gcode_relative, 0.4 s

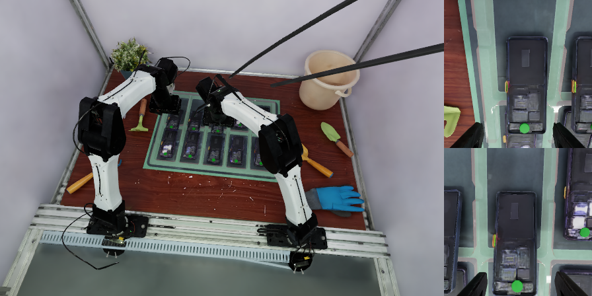R 410 -16 76, 33 -2 -94, -3 -100 1, 63. L 428 188 91, 15 -1 -99, -5 -100 0, 63. Camera -147 -45 872, 48 1 -88, 6 -100 2

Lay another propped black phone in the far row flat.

T1 G91 G1 X-3.7 Y-4.1 Z-8.8 A-0.9 B1.1 C-0.1 S62.2
T2 G91 G1 X0.0 Y0.0 Z0.0 A0.0 B0.0 C0.0 S62.6
